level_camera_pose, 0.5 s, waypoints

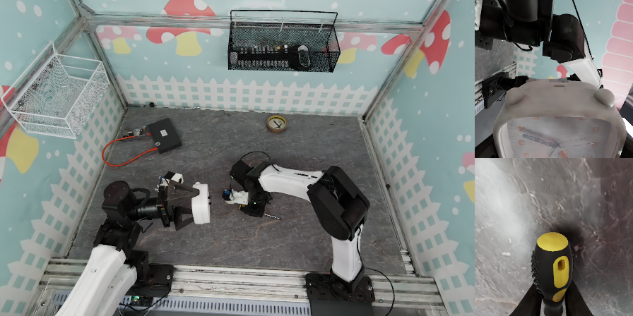R 81 859 362, 1 100 -1, 25 0 97, 19. L -95 621 278, 99 0 10, -2 -98 20, 92. Camera 875, 2 82 57, 100 -2 0
R520715341501600499525500597019 L476655320599500510498402520092

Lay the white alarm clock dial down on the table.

R518713336501600501460500592014 L476655320600500510498402520052
